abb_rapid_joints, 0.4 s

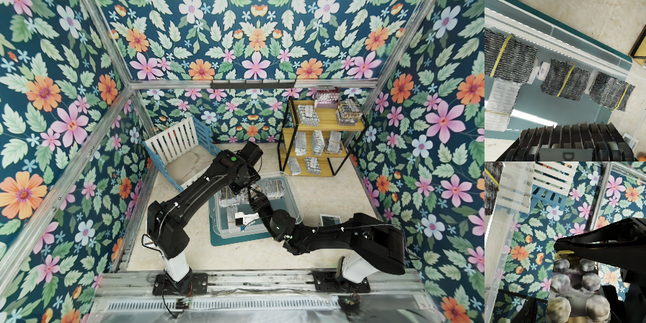R joints 64 91 35 58 36 -108, 277 30 212, 89 47 1, -15 27 95, 49. L joints -42 100 102 -70 -5 -71, 314 54 215, 33 -16 -93, 46 -83 30, 69. Camera -120 73 885, 63 -1 -77, -1 -100 0
T_ROB_R: MoveAbsJ [63.9,91.4,34.9,57.8,36.2,-108.4], vmax, fine, tool0;
T_ROB_R: g_MoveTo 49.2;
T_ROB_L: MoveAbsJ [-41.6,100.4,101.9,-70.1,-5.5,-70.8], vmax, fine, tool0;
T_ROB_L: g_MoveTo 69.2;

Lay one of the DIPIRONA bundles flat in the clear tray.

T_ROB_R: MoveAbsJ [68.6,83.5,27.9,56.1,41.2,-105.6], vmax, fine, tool0;
T_ROB_R: g_MoveTo 50.5;
T_ROB_L: MoveAbsJ [-39.3,101.9,103.9,-70.4,-4.2,-68.5], vmax, fine, tool0;
T_ROB_L: g_MoveTo 50.7;
